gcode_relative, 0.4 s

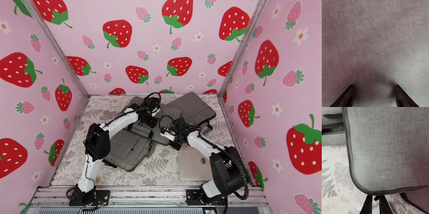R 281 -140 58, 21 37 -91, 88 -48 1, 13. L 422 -11 80, 29 -22 -93, -60 -80 0, 60. Camera -92 -88 879, 63 1 -78, 0 -100 -2

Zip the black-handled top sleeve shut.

T1 G91 G1 X-11.0 Y9.3 Z0.1 A0.2 B0.3 C-15.7 S8.4
T2 G91 G1 X1.0 Y-0.8 Z0.9 A-0.5 B-0.3 C0.2 S60.4
